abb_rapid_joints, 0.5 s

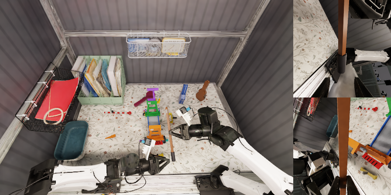R joints 30 57 50 -30 -42 29, 187 -65 252, 16 88 -44, 48 -46 -74, 10. L joints -78 53 18 23 -1 -58, 72 -22 196, 23 -95 -20, -45 -29 85, 37. Camera -107 67 894, 63 -1 -78, -2 -100 0
T_ROB_R: MoveAbsJ [29.8,56.6,49.6,-29.8,-42.4,29.3], vmax, fine, tool0;
T_ROB_R: g_MoveTo 9.6;
T_ROB_L: MoveAbsJ [-77.5,53.2,18.4,23.3,-1.5,-57.9], vmax, fine, tool0;
T_ROB_L: g_MoveTo 37.5;

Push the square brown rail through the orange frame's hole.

T_ROB_R: g_MoveTo 0.0;
T_ROB_L: MoveAbsJ [-77.4,60.8,21.8,26.8,-2.0,-57.4], vmax, fine, tool0;
T_ROB_L: g_MoveTo 37.8;
